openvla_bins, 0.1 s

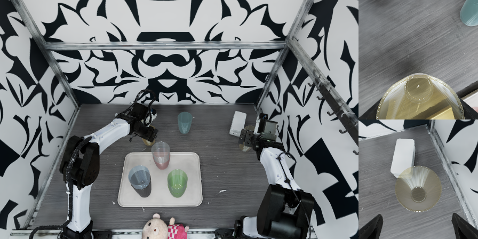R 343 83 897, 16 -7 98, 97 20 -14, 89. L -160 70 1008, 21 25 95, 88 38 -29, 82. Camera 919, 1 -63 -78

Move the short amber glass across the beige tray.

128 128 128 128 128 128 255 146 122 117 129 124 122 169
